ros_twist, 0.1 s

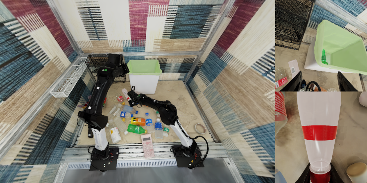R 423 110 16, 37 30 -88, 50 -86 -8, 30. L 508 151 377, 80 -22 -55, 5 -90 44, 61. Camera -44 56 795, 62 -1 -78, -3 -100 -1

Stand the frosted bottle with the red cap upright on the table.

right_twist: {linear: {x: 0.000, y: 0.000, z: 0.000}, angular: {x: 0.00, y: 0.00, z: 0.00}}
right_gripper: {position: 0.000}
left_twist: {linear: {x: 0.000, y: 0.000, z: 0.000}, angular: {x: 0.00, y: 0.00, z: 0.00}}
left_gripper: {position: 0.059}
